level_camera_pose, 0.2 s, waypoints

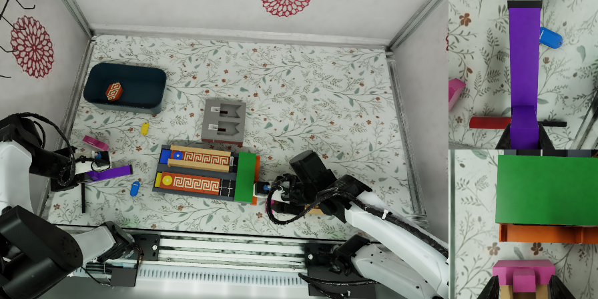R 151 737 117, -49 87 4, 9 0 100, 49. L -363 697 171, 20 98 4, 22 -1 -97, 20. Camera 800, 2 94 34, 100 -2 0
R538684279451587504509500600049 L409674293520598504522499403020

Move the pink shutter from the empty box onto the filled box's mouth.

R538688279451587504509500600048 L409674293520598504522499403004
